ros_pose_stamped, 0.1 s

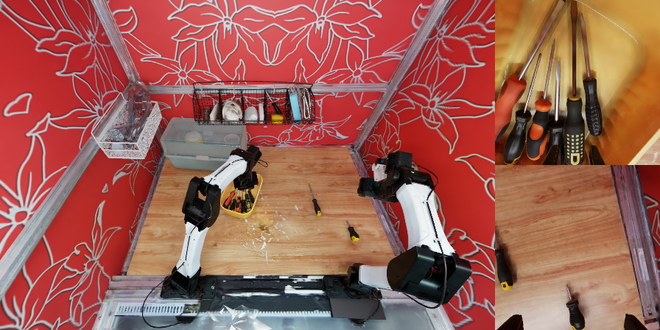R 292 -394 214, 41 -11 -91, -24 -97 1, 70. L 394 91 89, 9 -3 -100, 16 -99 4, 20. Camera -124 78 890, 64 1 -77, 0 -100 -1
right_pose: {position: {x: 0.2924, y: -0.3937, z: 0.2145}, orientation: {x: 0.969, y: -0.120, z: 0.213, w: 0.029}}
right_gripper: {position: 0.0701}
left_pose: {position: {x: 0.3940, y: 0.0908, z: 0.0886}, orientation: {x: 0.996, y: 0.079, z: 0.045, w: 0.018}}
left_gripper: {position: 0.0204}

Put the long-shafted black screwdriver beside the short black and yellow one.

right_pose: {position: {x: 0.2923, y: -0.3936, z: 0.2143}, orientation: {x: 0.969, y: -0.120, z: 0.212, w: 0.029}}
right_gripper: {position: 0.0704}
left_pose: {position: {x: 0.3925, y: 0.0902, z: 0.0727}, orientation: {x: 0.996, y: 0.079, z: 0.041, w: 0.017}}
left_gripper: {position: 0.0197}
